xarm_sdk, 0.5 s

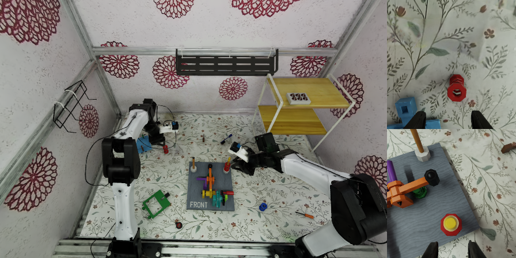R 335 -98 107, 27 63 -73, 91 -40 -1, 33. L 469 251 100, 12 -25 -96, -97 -25 -6, 43. Camera -74 76 833, 65 2 -76, 2 -100 -1
right.set_servo_cartesian([335.2, -98.5, 107.5, -179.3, -43.4, 65.7])
right.set_gripper_position(301)
left.set_servo_cartesian([469.5, 251.1, 99.9, -176.6, -15.7, -76.7])
left.set_gripper_position(399)

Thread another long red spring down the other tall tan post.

right.set_servo_cartesian([335.2, -98.4, 107.5, -179.2, -43.3, 65.6])
right.set_gripper_position(296)
left.set_servo_cartesian([462.1, 252.9, 91.8, -179.5, -15.0, -75.9])
left.set_gripper_position(394)
